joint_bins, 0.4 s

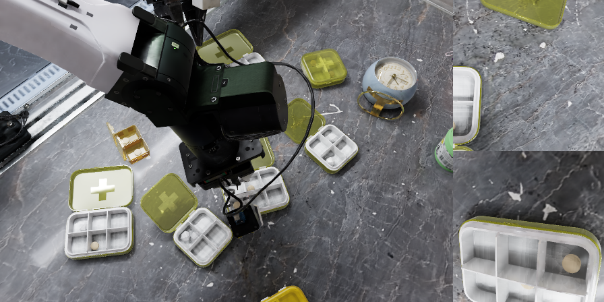R joints 37 112 77 -35 0 68, 349 -44 58, 27 20 -94, -48 -82 -31, 11. L joints -79 63 27 -21 -33 -57, 134 75 89, 61 -34 -71, -28 -94 20, 25. Camera 484 -221 569, -31 34 -89, 74 67 0

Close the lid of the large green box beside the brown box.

128 128 128 128 128 128 13 129 134 120 140 129 129 71
